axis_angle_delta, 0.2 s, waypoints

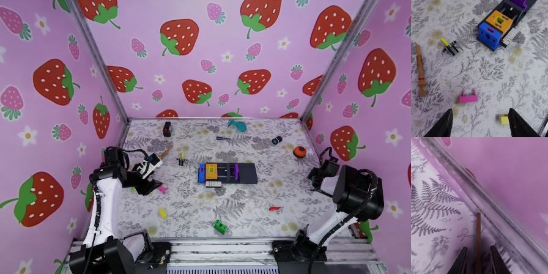R 335 -525 17, 57 -48 -67, -64 -77 1, 26. L 238 270 183, 41 -53 -74, -79 -61 1, 64. Camera -123 66 883, 64 0 -77, -1 -100 0

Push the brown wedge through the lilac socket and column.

right position: -0.6 0.6 0.1; rotation: 0.30 0.95 0.01 0.6; gripper: 2.7
left rotation: -0.63 0.76 0.13 0.1; gripper: 6.4
